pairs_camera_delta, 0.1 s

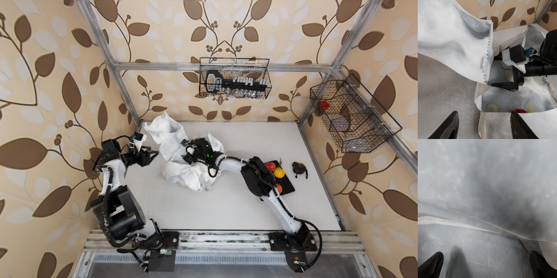R -126 62 1016, -68 -17 72, 51 -81 30, 92. L -274 59 838, 59 -23 77, 80 32 -51, 54. Camera 890, 0 -62 -78

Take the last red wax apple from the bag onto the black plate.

R: rotation rx=+0.1 ry=+0.1 rz=+0.0 grip=+1 | L: position x=+2 y=+6 z=+20 rotation rx=+0.6 ry=-0.2 rz=+1.4 grip=+1
